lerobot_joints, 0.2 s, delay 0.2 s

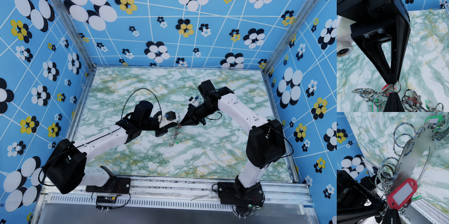R joints 27 102 81 -60 -50 33, 262 -33 161, -25 73 -63, -16 -68 -72, 2. L joints -35 78 42 3 34 30, 251 6 163, 23 -86 -46, -97 -18 -14, 1. Camera -115 12 918, 50 3 -87, 5 -100 -1
{"right_j1.pos": 26.8, "right_j2.pos": 101.8, "right_j3.pos": 80.9, "right_j4.pos": -60.3, "right_j5.pos": -50.2, "right_j6.pos": 32.5, "right_grip.pos": 2, "left_j1.pos": -35.3, "left_j2.pos": 78.0, "left_j3.pos": 42.2, "left_j4.pos": 3.0, "left_j5.pos": 33.8, "left_j6.pos": 29.6, "left_grip.pos": 1}

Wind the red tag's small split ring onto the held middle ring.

{"right_j1.pos": 30.7, "right_j2.pos": 101.8, "right_j3.pos": 88.1, "right_j4.pos": -67.4, "right_j5.pos": -38.4, "right_j6.pos": 20.8, "right_grip.pos": 0, "left_j1.pos": -35.3, "left_j2.pos": 78.0, "left_j3.pos": 42.2, "left_j4.pos": 2.9, "left_j5.pos": 33.8, "left_j6.pos": 29.6, "left_grip.pos": 0}
